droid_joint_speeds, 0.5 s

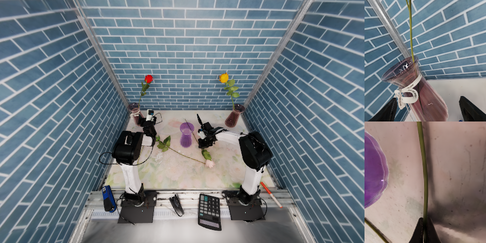R joints 26 114 71 -35 -16 13, 335 -91 17, 5 34 -94, 25 -91 -32, 4. L joints -6 117 52 68 -33 27, 522 341 180, 89 44 4, 42 -80 -43, 84. Camera -57 61 803, 64 -1 -77, -1 -100 1

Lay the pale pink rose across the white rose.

[0.00, 0.00, 0.00, -0.01, 0.00, 0.00, 0.99, 0.15, 0.19, 0.43, -0.05, 0.26, 0.10, 0.09]
